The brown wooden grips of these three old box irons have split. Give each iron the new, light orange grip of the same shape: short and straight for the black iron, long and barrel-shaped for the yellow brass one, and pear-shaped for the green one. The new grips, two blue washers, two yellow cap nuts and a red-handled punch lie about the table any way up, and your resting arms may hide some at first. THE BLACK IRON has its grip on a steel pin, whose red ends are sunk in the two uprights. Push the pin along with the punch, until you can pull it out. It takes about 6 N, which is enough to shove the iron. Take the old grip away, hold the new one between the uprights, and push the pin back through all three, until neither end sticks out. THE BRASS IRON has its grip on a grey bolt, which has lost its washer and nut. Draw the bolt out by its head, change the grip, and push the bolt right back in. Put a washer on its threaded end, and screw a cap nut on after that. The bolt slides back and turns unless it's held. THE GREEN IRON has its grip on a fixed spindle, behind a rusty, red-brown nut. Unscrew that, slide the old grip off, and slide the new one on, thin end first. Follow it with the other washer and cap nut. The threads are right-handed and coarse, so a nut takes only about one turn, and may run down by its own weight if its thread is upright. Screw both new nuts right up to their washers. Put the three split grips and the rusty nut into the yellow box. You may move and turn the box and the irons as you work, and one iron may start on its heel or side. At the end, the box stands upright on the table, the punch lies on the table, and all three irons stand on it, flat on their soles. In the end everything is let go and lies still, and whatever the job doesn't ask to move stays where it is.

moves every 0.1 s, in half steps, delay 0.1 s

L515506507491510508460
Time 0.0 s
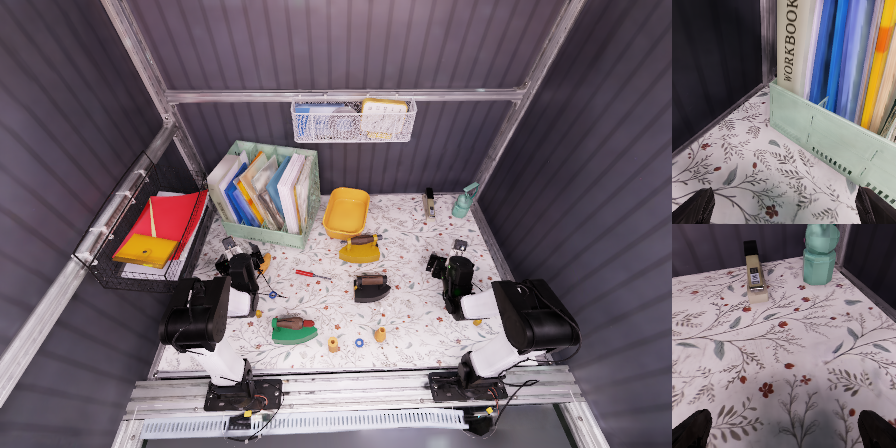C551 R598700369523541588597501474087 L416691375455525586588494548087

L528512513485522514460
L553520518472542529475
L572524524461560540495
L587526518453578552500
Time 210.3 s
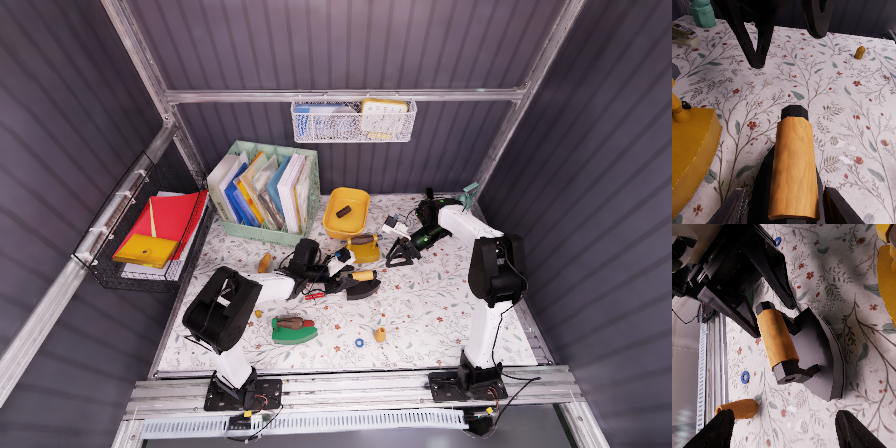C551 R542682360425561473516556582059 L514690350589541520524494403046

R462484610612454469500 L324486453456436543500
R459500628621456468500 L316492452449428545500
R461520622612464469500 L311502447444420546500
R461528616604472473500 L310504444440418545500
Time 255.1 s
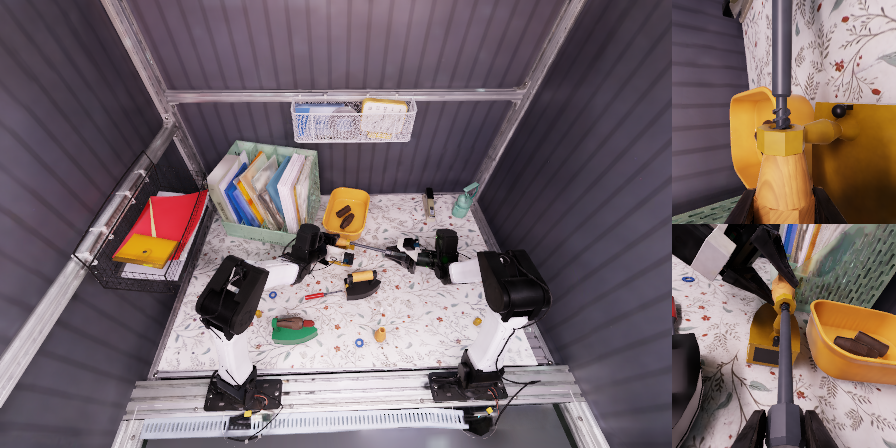C551 R547693372410525534527473592021 L504696383555548568488586450032

L503502503
L503502503
L503502503
hold
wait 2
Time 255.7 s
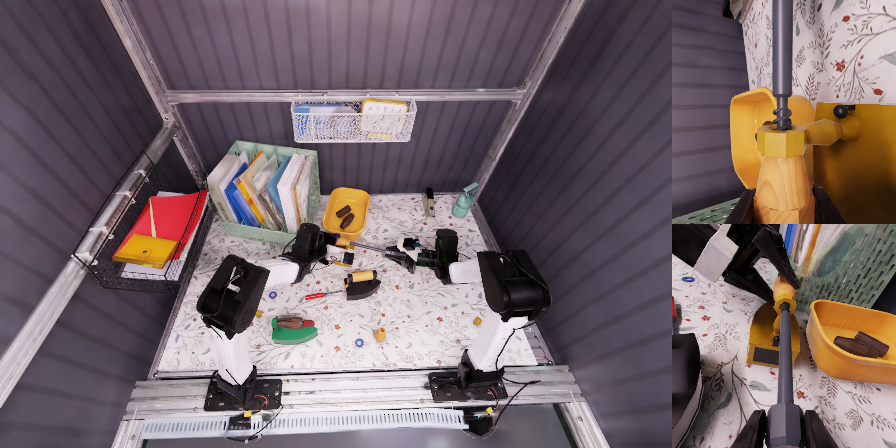C551 R547693372410525534527473592021 L504696383556547568487586450032

hold
R498492506529502494490 L501500498498504499490
R498484512557500486490 L501500498499506498490
R500478513597502475490 L500500500
R502472515629502466490
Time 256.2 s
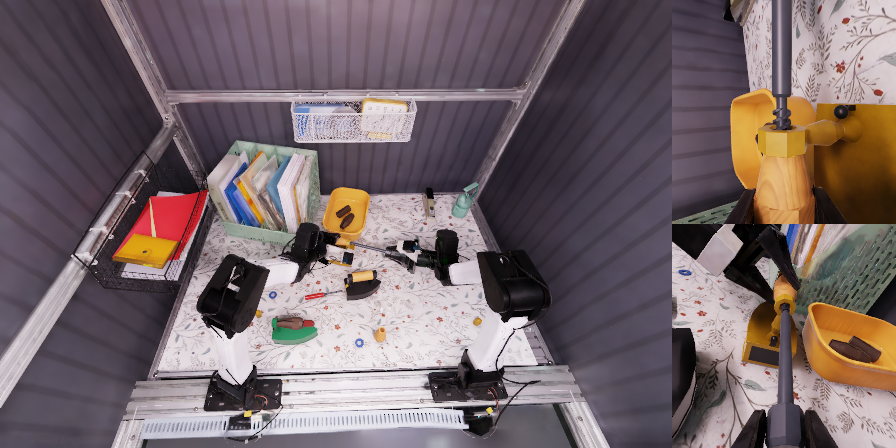C551 R547693373410524537526461588021 L504696383557547567487586451032

R501482511637502462490
R500492506631502462490
R494496505594502474490
R491500503557504484490
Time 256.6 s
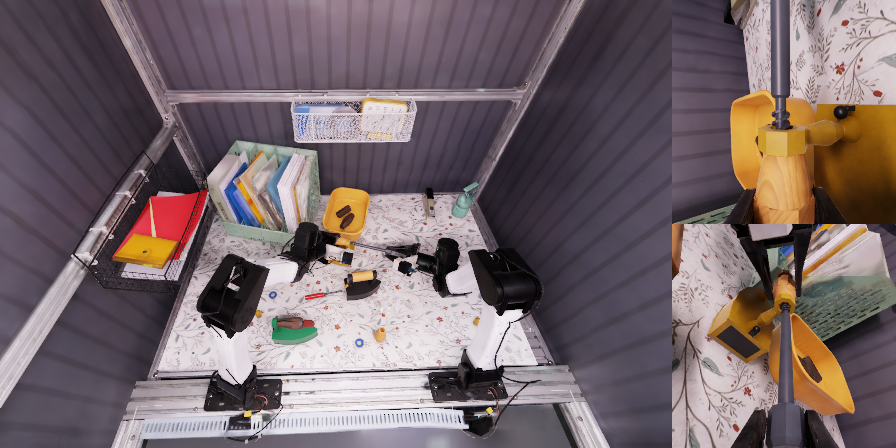C551 R546692372413514547514416553021 L504696383558547566487586451032

R489498503530504490490
R489500501516504495490
R492502500507504498490
R494504498
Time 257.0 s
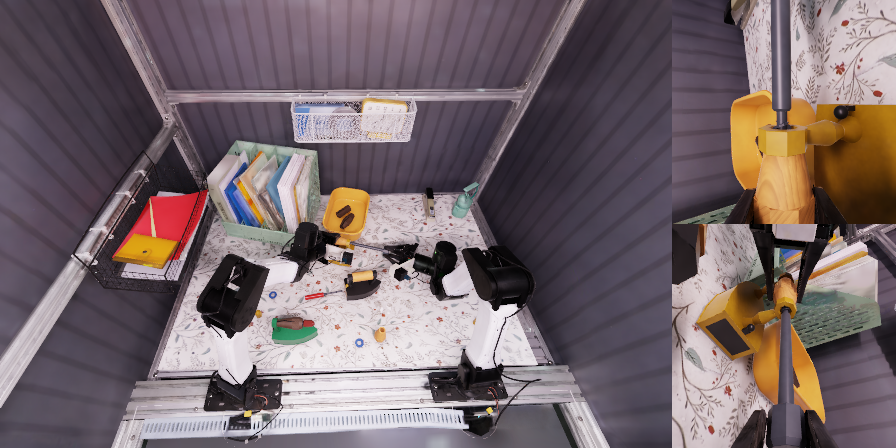C551 R544692373413511548510408538021 L504696383558547566487586451032

R497514497477504506490
R496522493452504513490
R495522494425504519490
R495516494407502524490
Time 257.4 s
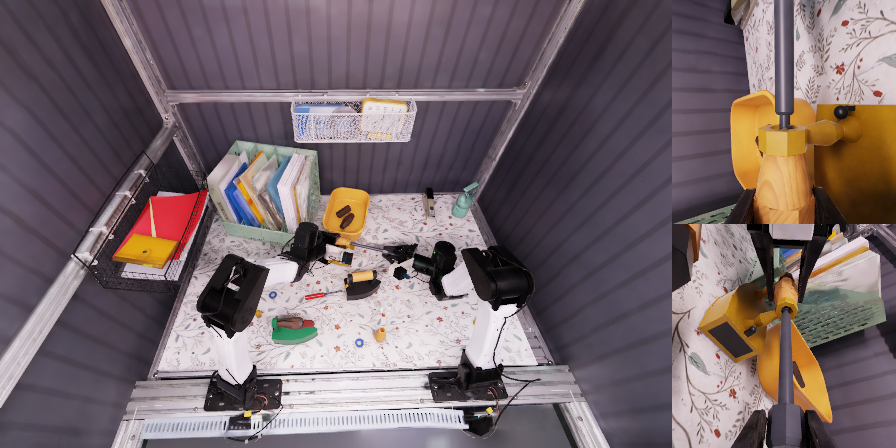C551 R544693373413512548513412546021 L504696383558547566487586451032

R496514493396502527490
R495514490389502529490
R495512488387502528490
R493510488386500530490
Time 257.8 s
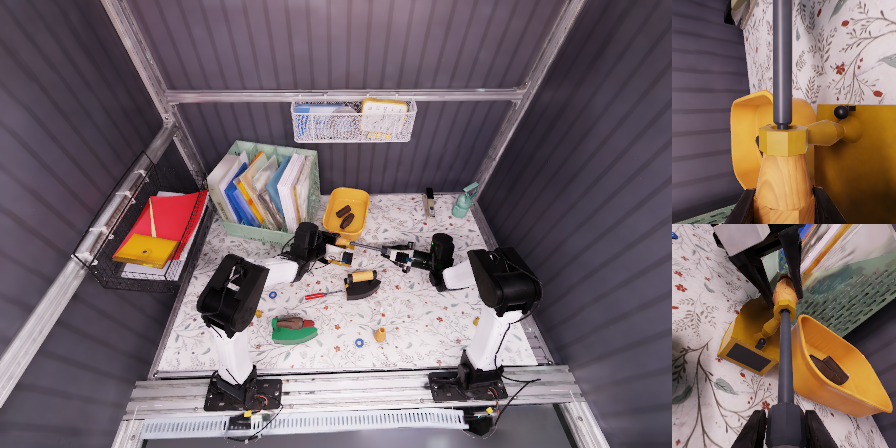C551 R543693374411521541522441578021 L504696383558547566487586451032

R495508488391500529490
R497504489393502528490
R499504491406502526490
R499502491418500523490
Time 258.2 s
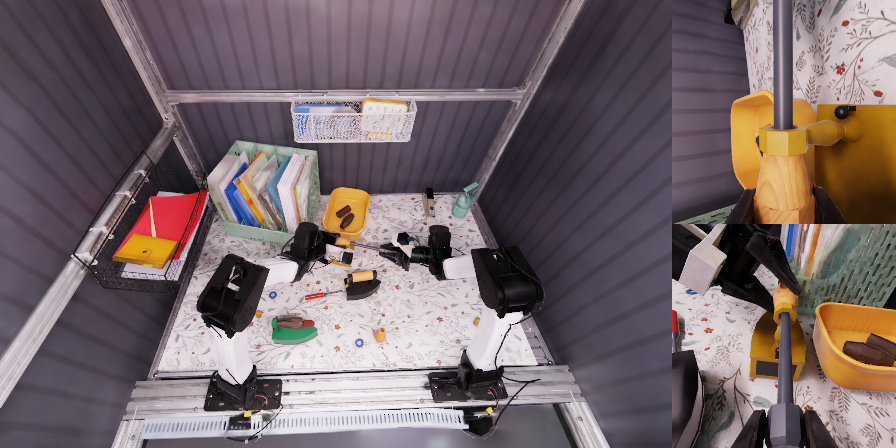C551 R542694375408526529527487595021 L504695383558547566487586451032

R498502493429500520490
R497502495435498520490
R497502497438498519490
R497502497438498519490
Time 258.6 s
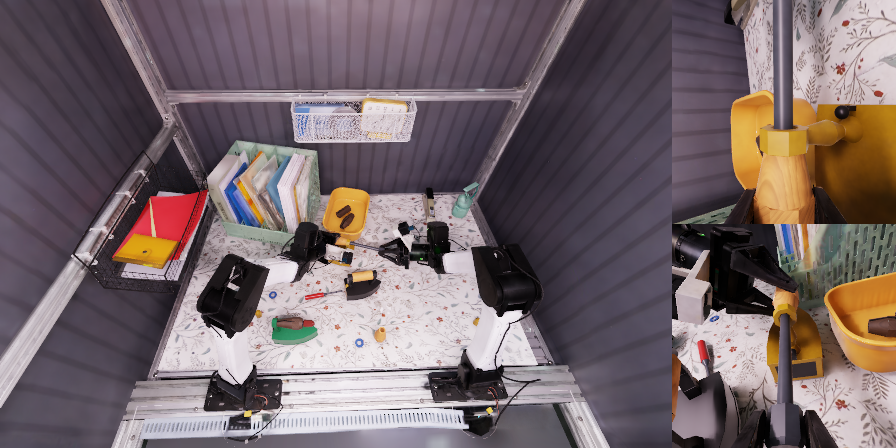C551 R541694375406526522528521594021 L504695383558547566487586451032

R499502498440498519490
R499500498440500519490
R500502500451500516490
R500502500460498513490
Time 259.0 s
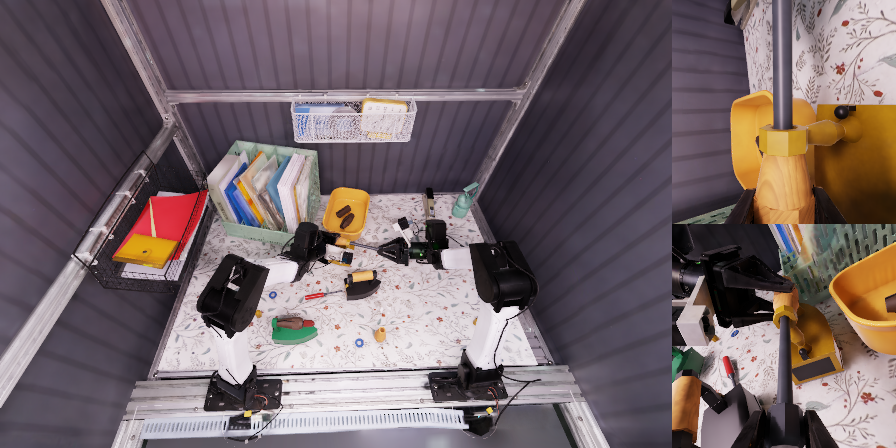C551 R540694375404524516525547584021 L504695383558547566487586451032

R502502501474498509490
R502502501483498507490
R504502499490498505490
R504502501493498504490
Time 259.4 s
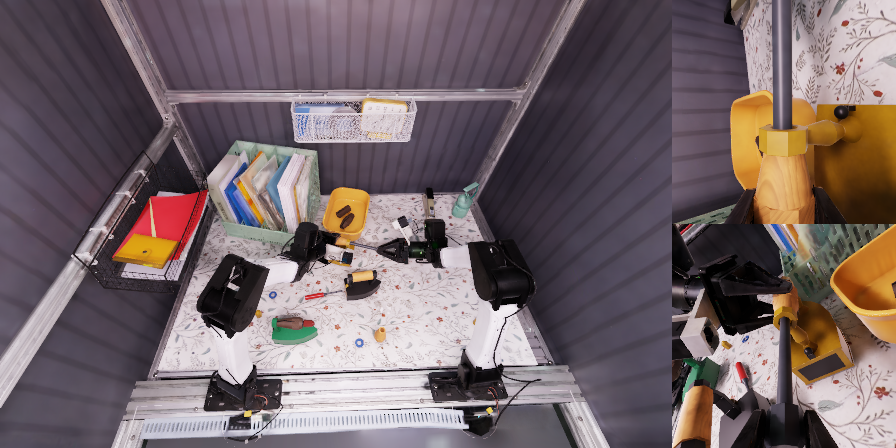C551 R540695375403522513524558578021 L504696383558547566487586451032

R504502501495498503490
R504502501
R504502499
R504502499
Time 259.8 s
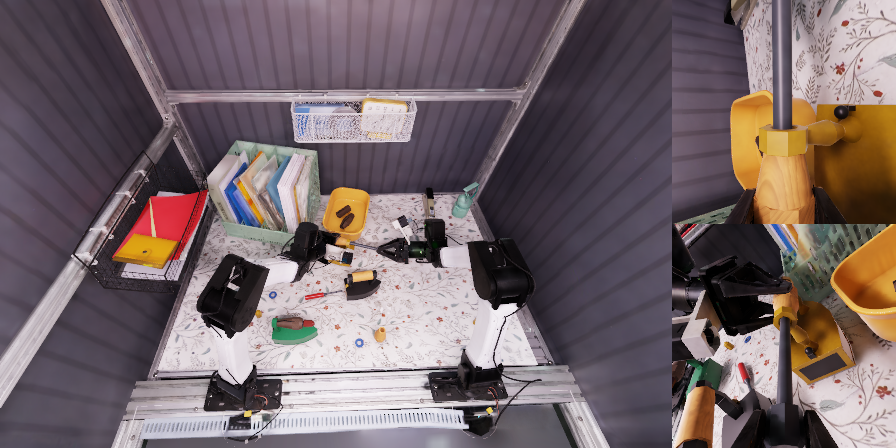C551 R540695375403522512523559577021 L504696383558547566487586451032

hold
hold
hold
hold
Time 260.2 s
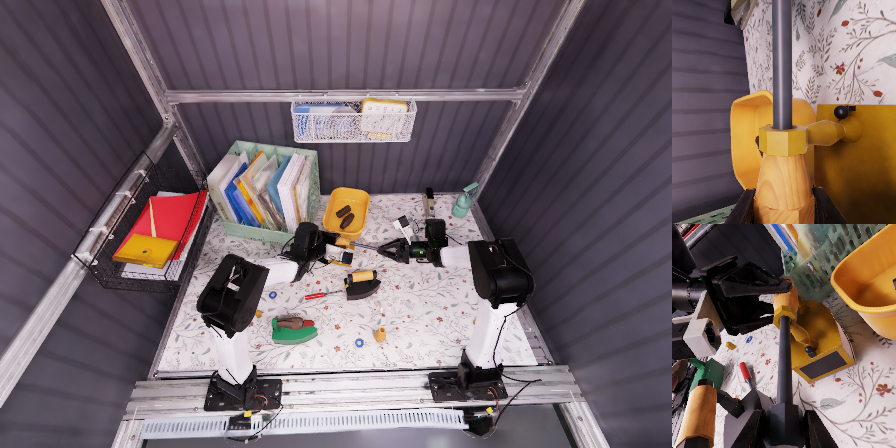C551 R540695375403521512522560577021 L504696383558547566487586451032

R494502506521502494490 L501500498499496502490
R488500513541502489490
R473498521575504479490 L501500498
R463496526605504471490
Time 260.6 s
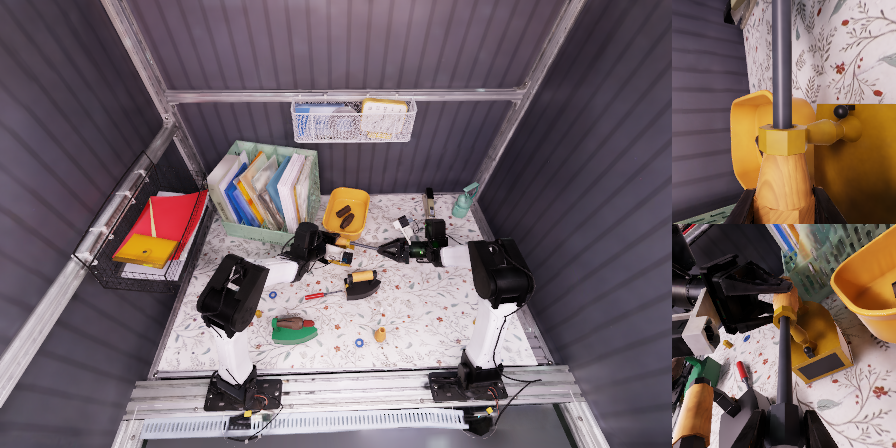C551 R540695375403522513523554581021 L504696384558547567487586451032

R455492530626506465490
R453486530635508462490
R450486527633510461490
R449486522629510462490
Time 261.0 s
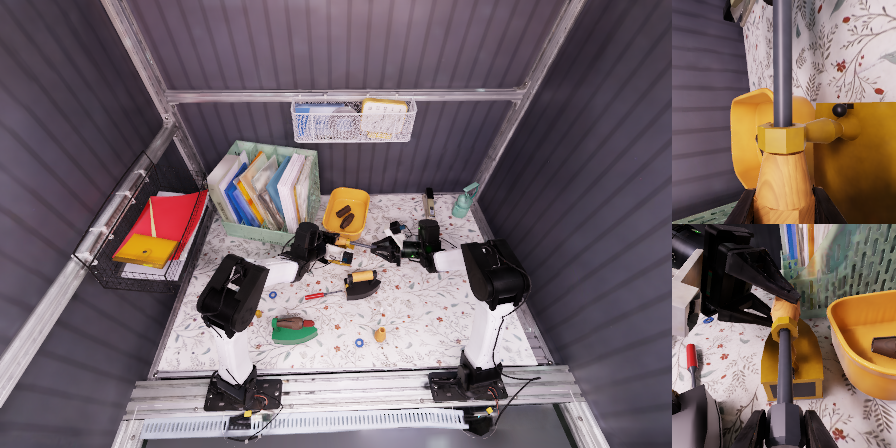C551 R534694378406524524525503597021 L504696384557547567487586451032

R454490513599510471490
R462496507569508479490
R472498504541506488490
R479500502523504492490
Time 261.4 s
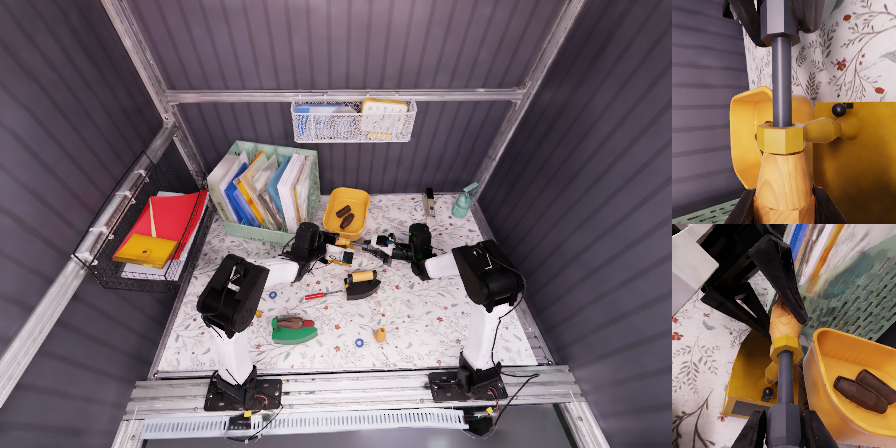C551 R527693379409524535523459588021 L504696384556548568487586450032

R487504496491504501490
R490510493464504510490
R490508493437504516490
R487504494416502522490
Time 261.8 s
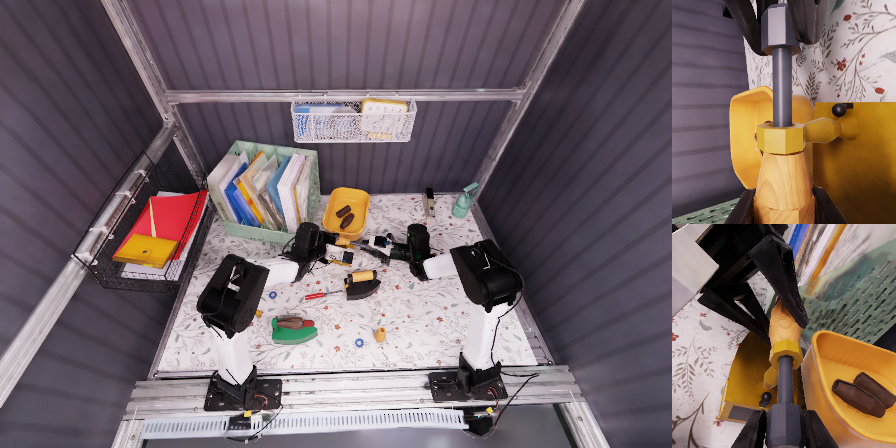C551 R526693379409524535524462589021 L504696384556548568488586450032

R487502494404502525490
R486502492398500527490
R488500492395500529490
R488496492395500529490
